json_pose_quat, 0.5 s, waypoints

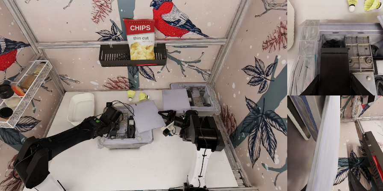R 413 -194 117, 45 89 -4, 5 1 100, 44. L 361 86 137, 64 0 -77, 0 -100 0, 45. Camera -125 -85 900, 67 -1 -74, -3 -100 -1
{"right": {"position": [0.413, -0.194, 0.117], "rotation": [0.148, 0.182, 0.697, 0.678], "gripper": 0.044}, "left": {"position": [0.361, 0.086, 0.137], "rotation": [0.002, 0.941, 0.001, 0.338], "gripper": 0.045}}

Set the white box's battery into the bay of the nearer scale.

{"right": {"rotation": [0.146, 0.179, 0.697, 0.679]}, "left": {"position": [0.358, 0.087, 0.124], "rotation": [-0.009, 0.941, 0.002, 0.338], "gripper": 0.000}}
